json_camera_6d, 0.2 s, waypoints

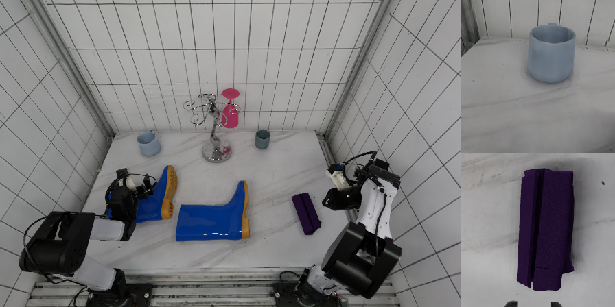R 339 171 792, -28 36 89, 95 0 30, 19. L -383 104 913, -19 -58 79, 98 -19 10, 93. Camera 882, 0 -64 -77
{"right": {"position": [0.339, 0.171, 0.792], "rotation": [-0.111, -0.932, 0.346, 0.953, -0.001, 0.303], "gripper": 0.019}, "left": {"position": [-0.383, 0.104, 0.913], "rotation": [-0.088, -0.793, -0.603, 0.977, -0.185, 0.101], "gripper": 0.093}}

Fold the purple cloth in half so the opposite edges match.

{"right": {"position": [0.338, 0.172, 0.793], "rotation": [-0.112, -0.931, 0.349, 0.952, 0.001, 0.307], "gripper": 0.019}, "left": {"position": [-0.383, 0.104, 0.913], "rotation": [-0.088, -0.793, -0.603, 0.977, -0.185, 0.102], "gripper": 0.093}}
